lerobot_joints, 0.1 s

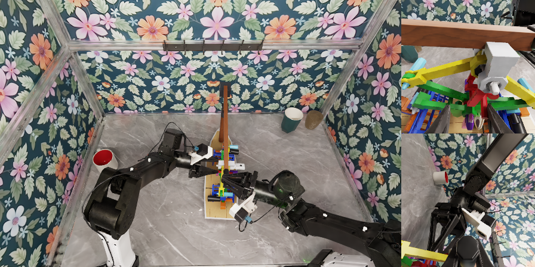R joints 37 73 25 48 -32 -86, 243 -14 232, 36 93 -1, 7 -2 100, 18. L joints -20 105 63 3 68 43, 335 15 164, -6 -97 -25, -99 9 -9, 45. Camera -107 72 900, 63 -1 -78, -1 -100 0
{"right_j1.pos": 37.1, "right_j2.pos": 72.5, "right_j3.pos": 25.0, "right_j4.pos": 48.1, "right_j5.pos": -31.9, "right_j6.pos": -85.7, "right_grip.pos": 19, "left_j1.pos": -19.6, "left_j2.pos": 104.8, "left_j3.pos": 62.7, "left_j4.pos": 2.8, "left_j5.pos": 68.0, "left_j6.pos": 43.2, "left_grip.pos": 47}

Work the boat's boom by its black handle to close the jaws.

{"right_j1.pos": 37.1, "right_j2.pos": 72.6, "right_j3.pos": 25.2, "right_j4.pos": 49.1, "right_j5.pos": -32.4, "right_j6.pos": -85.0, "right_grip.pos": 5, "left_j1.pos": -19.6, "left_j2.pos": 104.8, "left_j3.pos": 62.5, "left_j4.pos": 3.2, "left_j5.pos": 67.1, "left_j6.pos": 43.3, "left_grip.pos": 48}
